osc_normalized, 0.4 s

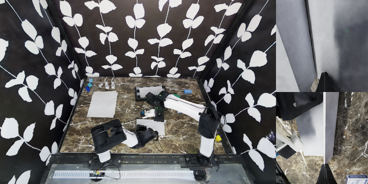R 238 -38 102, -3 -3 -100, 100 -5 -3, 1. L 226 67 13, 80 -8 -59, -59 9 -80, 0. Camera -134 115 885, 62 -2 -79, -2 -100 2

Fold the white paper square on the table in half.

[-0.016, 0.001, -0.056, 0.000, -0.025, -0.003, 1.00, -0.004, 0.270, 0.100, 0.007, 0.018, -0.007, 1.00]
